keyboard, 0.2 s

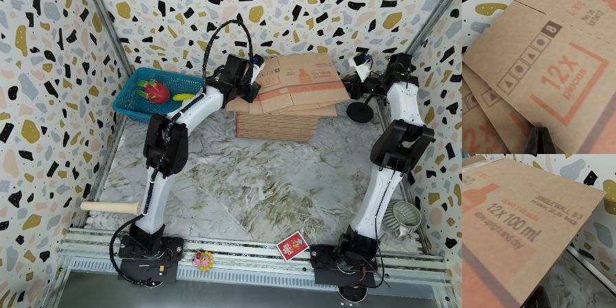R 417 665 716, -67 45 59, 66 1 75, 0. L 92 665 689, 55 57 61, 74 0 -67, 0. Camera 859, 1 86 52, 100 -1 0

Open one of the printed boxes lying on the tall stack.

R> a2 r12 w1 k1 j6 L> r2 k1 q1 l3
